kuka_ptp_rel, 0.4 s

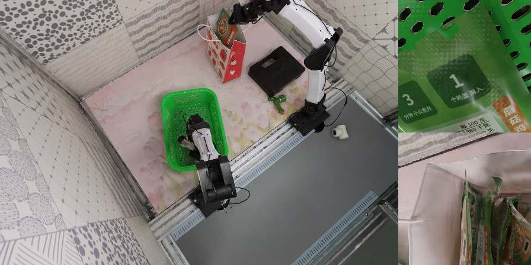R joints 15 116 133 -68 -5 32, 488 -156 296, 57 25 -79, -14 -91 -39, 3. L joints -22 79 38 -59 -1 -47, 142 249 26, -18 7 -98, 40 -91 -13, 0. Camera -15 389 1033, 24 -19 -95, -59 -81 1

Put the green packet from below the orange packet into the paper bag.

R: PTP_REL {A1 0.01, A2 -2.11, A3 -6.50, A4 4.67, A5 -0.14, A6 0.36}
R: GRIP(0.0)
L: PTP_REL {A1 0.02, A2 -0.41, A3 -0.18, A4 -0.24, A5 0.00, A6 0.02}
